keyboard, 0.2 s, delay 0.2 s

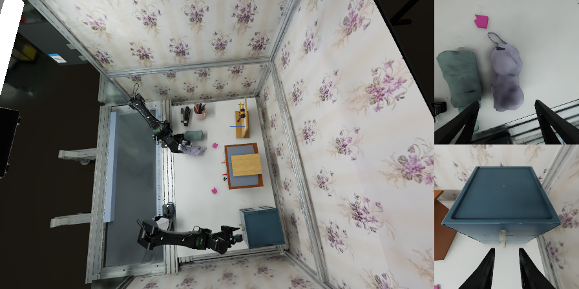R 112 1071 -215, 84 54 9, 12 -1 -99, 35. L -243 1175 318, 43 90 -9, -20 -1 -98, 86. Camera 1279, 0 96 27, 100 0 0

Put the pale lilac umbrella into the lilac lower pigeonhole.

R> r1
